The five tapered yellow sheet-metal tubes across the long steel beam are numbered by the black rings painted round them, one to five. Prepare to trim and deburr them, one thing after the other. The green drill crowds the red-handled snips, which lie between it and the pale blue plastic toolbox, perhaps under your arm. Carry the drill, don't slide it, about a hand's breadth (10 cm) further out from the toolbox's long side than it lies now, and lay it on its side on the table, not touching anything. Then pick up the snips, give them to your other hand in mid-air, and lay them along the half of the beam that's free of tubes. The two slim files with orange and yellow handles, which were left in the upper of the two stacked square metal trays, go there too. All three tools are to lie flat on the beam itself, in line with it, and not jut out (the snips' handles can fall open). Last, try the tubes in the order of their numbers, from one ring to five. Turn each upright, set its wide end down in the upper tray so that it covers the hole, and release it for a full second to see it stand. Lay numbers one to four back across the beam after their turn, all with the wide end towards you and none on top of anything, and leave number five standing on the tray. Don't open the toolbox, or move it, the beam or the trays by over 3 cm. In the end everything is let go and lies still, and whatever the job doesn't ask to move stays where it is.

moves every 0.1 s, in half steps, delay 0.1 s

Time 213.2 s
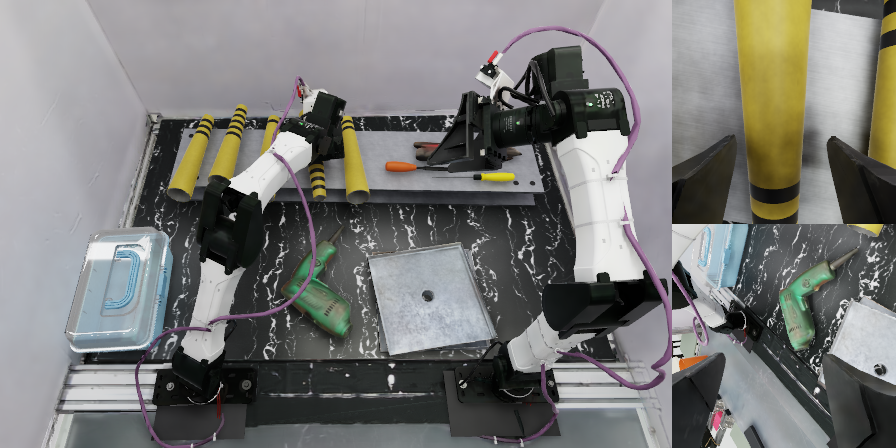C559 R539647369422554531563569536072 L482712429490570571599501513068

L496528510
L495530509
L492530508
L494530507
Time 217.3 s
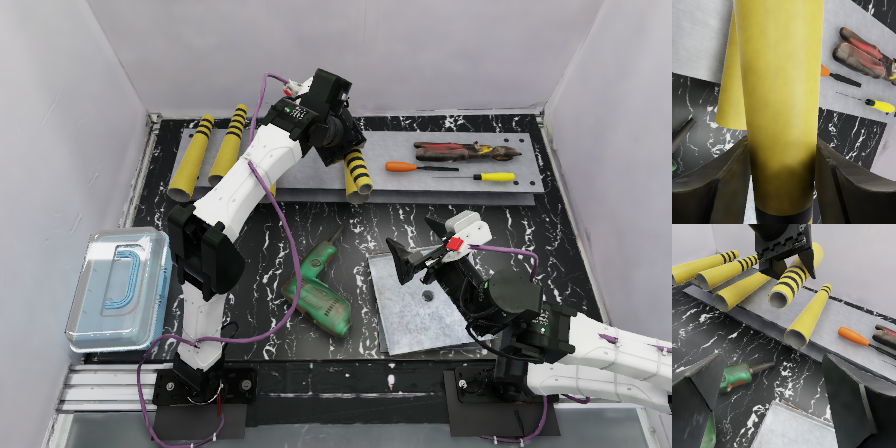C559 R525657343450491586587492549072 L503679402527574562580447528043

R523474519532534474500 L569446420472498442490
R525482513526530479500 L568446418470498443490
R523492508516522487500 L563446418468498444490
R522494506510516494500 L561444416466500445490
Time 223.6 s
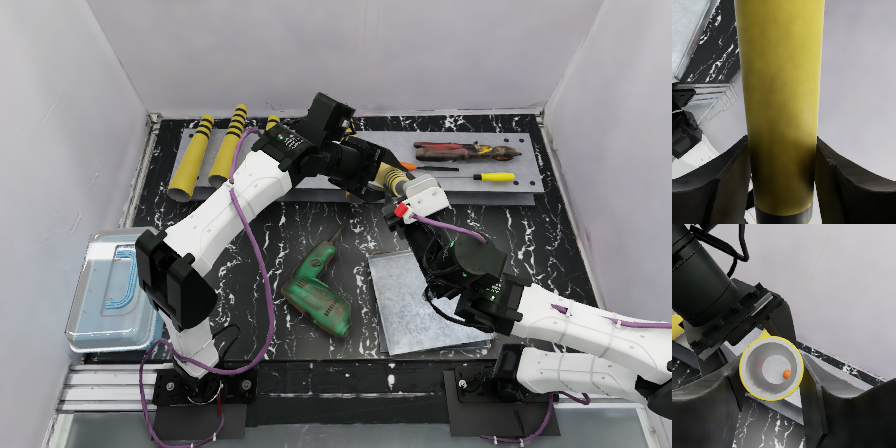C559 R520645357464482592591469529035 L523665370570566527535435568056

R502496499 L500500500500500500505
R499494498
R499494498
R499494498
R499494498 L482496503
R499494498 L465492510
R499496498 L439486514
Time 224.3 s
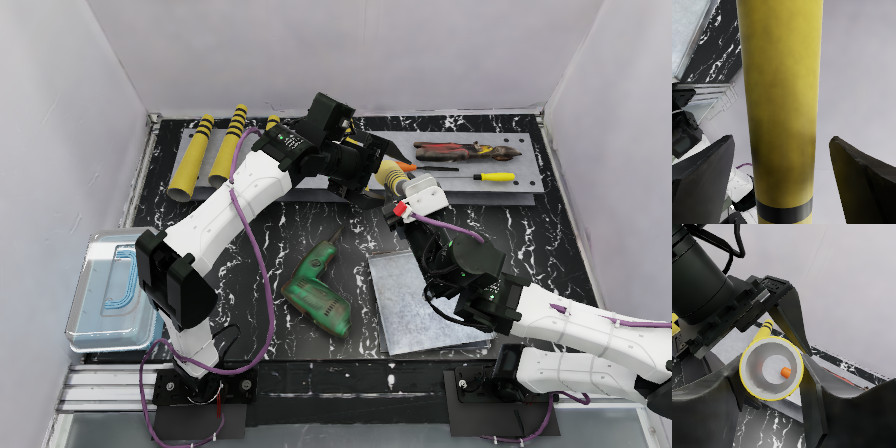C559 R520645358465483592591469528035 L522665370570566527536435567072

L416480517
L407472515
R506502493496494500490 L422468495515510505500
R511506489490490498490 L441464479530518509500
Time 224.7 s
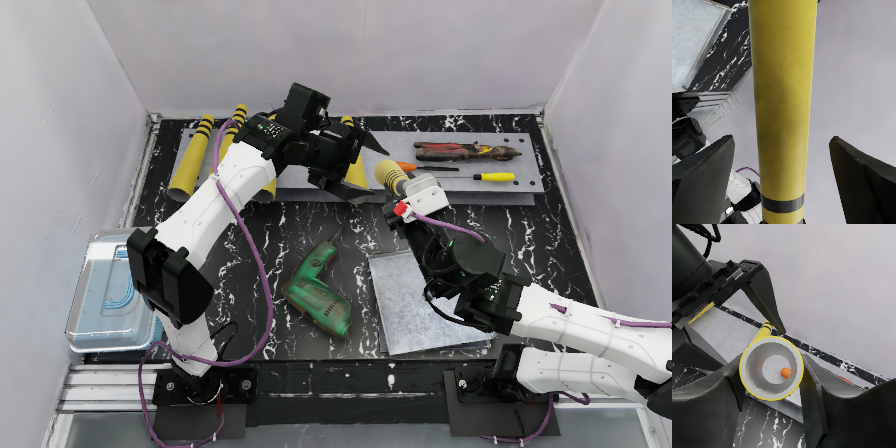C559 R520645358465483592591469528035 L512666377568568528535437569072

R519516479478480494490 L470468465542526513500
R525522470468472491490 L487476462548526517500
R527538467460468486490 L497490467550524521500
R525554461451464481490 L507504469550522522500
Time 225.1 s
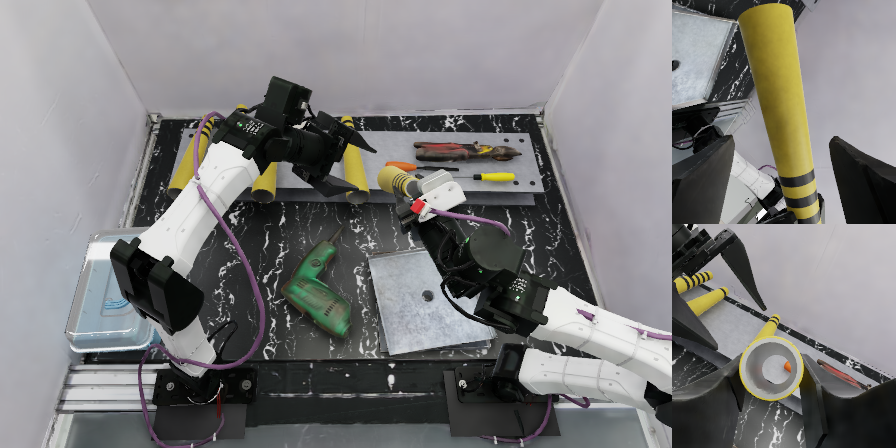C559 R524643355459488590588471537035 L506661375567566533544428554072

R520574459447460476490 L509506475552522522500
R517584458444458474490 L508502482556520520500
R520592453441460477490 L505494487558518519500
R522590448440460480490 L505488487560518519500
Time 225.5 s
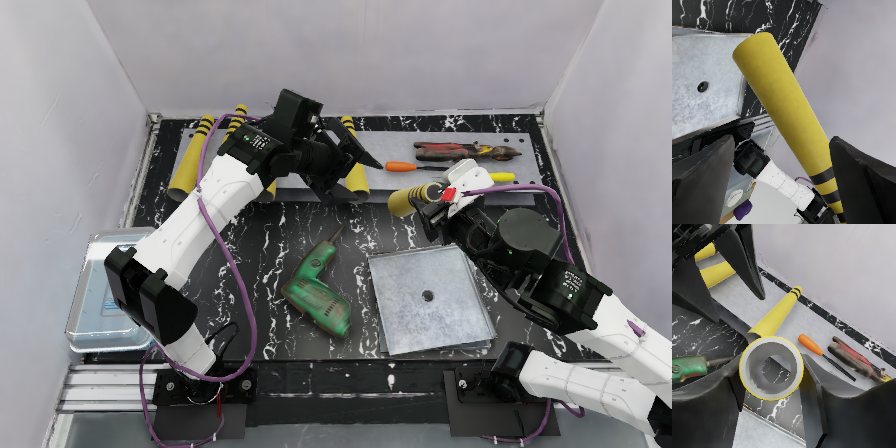C559 R530646352446508584580473554035 L508664370564566539557425534072

R527596445439464484490 L506484489560516520500
R534602445436468487490 L504484490560516520500
R521582452451474492490 L500486496547510513500
R518584460458484498490 L497486499542508513500
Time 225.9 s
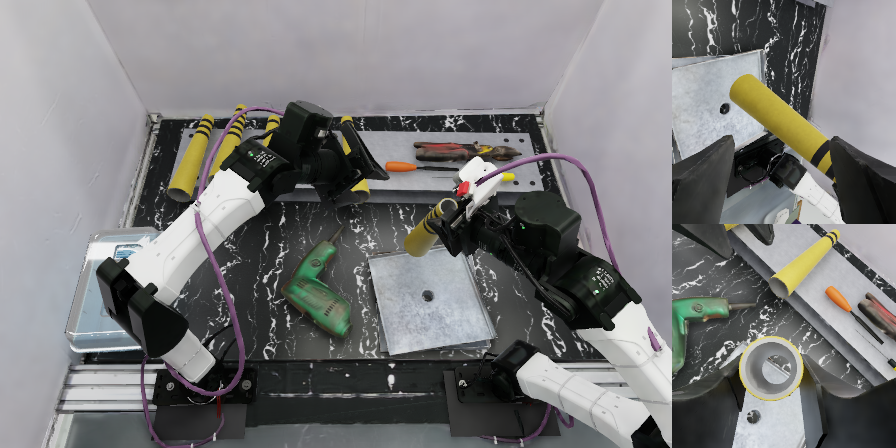C559 R538657348439532573572483567035 L510663367562562548566426509072

R515584468464494502490 L497486499540506512500
R522586480469504504490 L500486496540506512500
R526594489468512502490 L502484488545510514500
R521592493470512501490 L499480487550510516500
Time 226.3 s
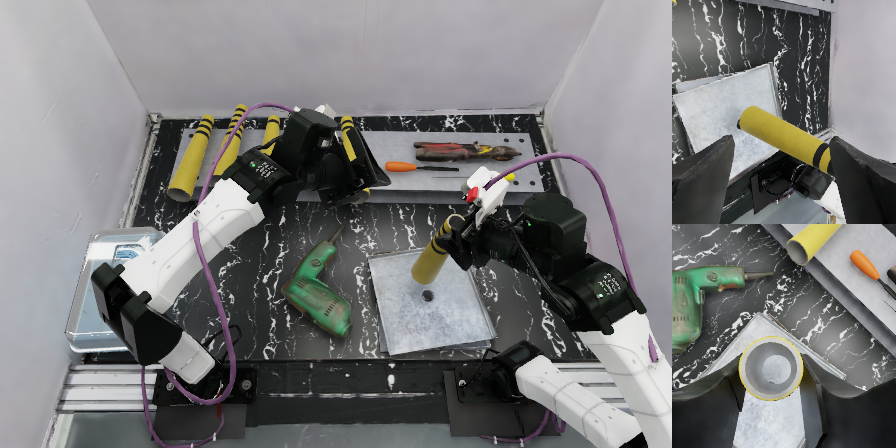C559 R542666344438542567571493570035 L510663366560558555572431493072

R511570495477508501490 L495474489557510518500
R506550498481504501490 L496472491560508519500
R501534497487502501490 L492470492560506520500
R499530498488502503490 L491468495560506520500
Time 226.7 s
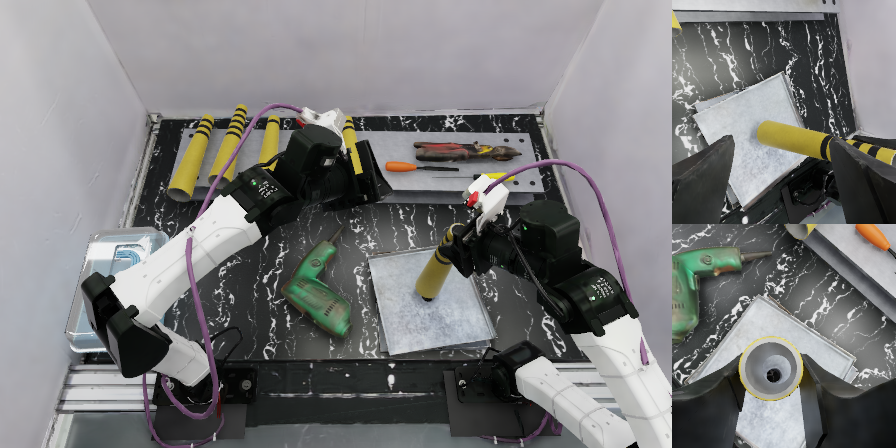C559 R544671344440545566573497568035 L511662363560551562577441475072

R498530496487502501490 L489468494560504520500
R498530496487502501490 L486466493560502520500
R499528498489502500490 L484464492560500520500
R499522498494500500490 L481460491560498520500
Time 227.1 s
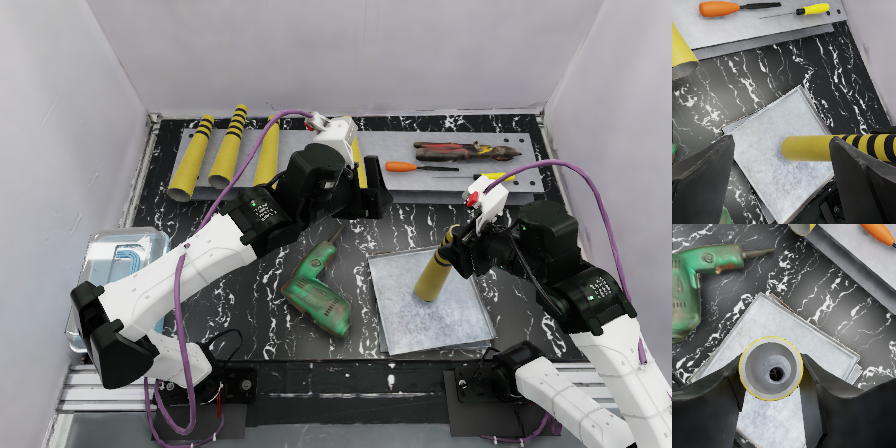C559 R544673344440546565573499568035 L510660360558542570581458458072

R500512500 L475458491560496520500
L472460490559494521500
R499496503 L476466495545492514500
R499496503 L475468497540492512500
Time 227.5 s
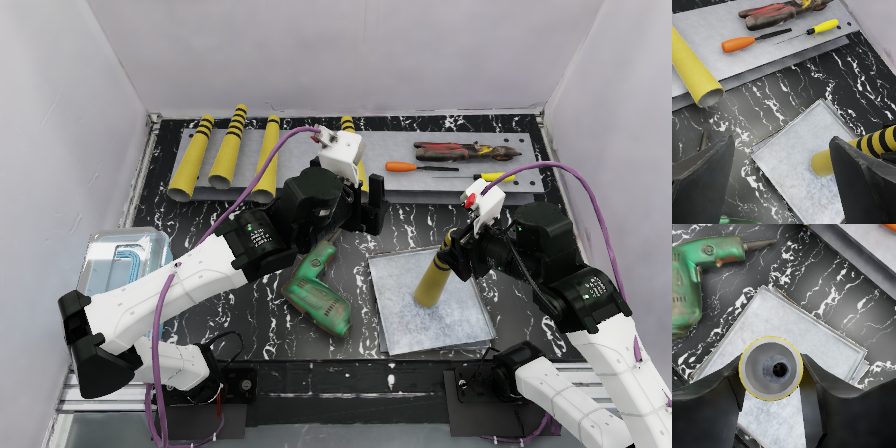C559 R544675343440548564574501568035 L508656357556530577583480448072

R499496503 L478472498534490510500
R499496503 L476480495530492509500
R499496503 L479480491527492508500
R499496503 L477480492526492506500
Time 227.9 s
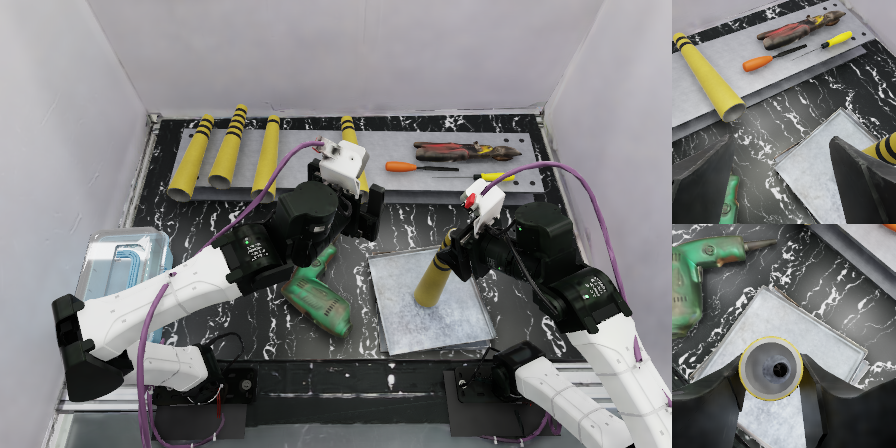C559 R544675343440548564574501568035 L506654356553522582584493447072

R499496503 L479480491525492507500
R499496503 L478482489522492506500
R501496502 L482484494516494502500
R501496502 L486490497511494500500
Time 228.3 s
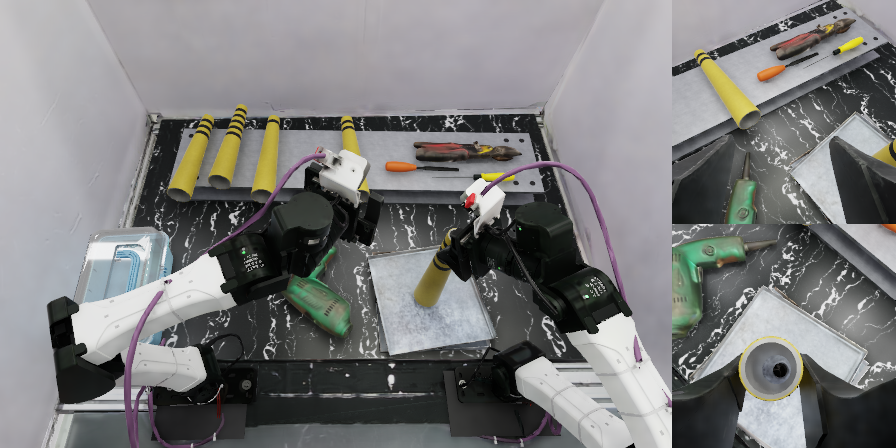C559 R544675343440548564574501568035 L504651355551516584585502448072

L489494500507496497500
L493498499506496498500
L495500498
L494500496
